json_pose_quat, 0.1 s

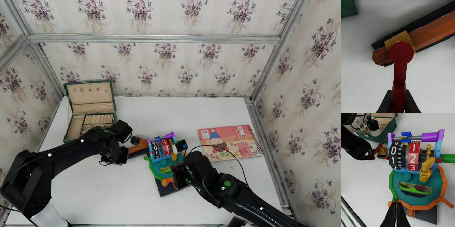R 210 -85 177, 56 55 -62, 52 -82 -25, 0. L 293 149 65, 16 2 -99, -10 -99 -3, 16. Camera -113 -62 867, 65 -1 -76, 0 -100 2
{"right": {"position": [0.210, -0.085, 0.177], "rotation": [0.227, -0.879, -0.198, -0.370], "gripper": 0.000}, "left": {"position": [0.293, 0.149, 0.065], "rotation": [0.012, -0.996, 0.050, -0.078], "gripper": 0.016}}

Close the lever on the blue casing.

{"left": {"position": [0.296, 0.139, 0.065], "rotation": [-0.002, -0.996, 0.005, -0.086]}}
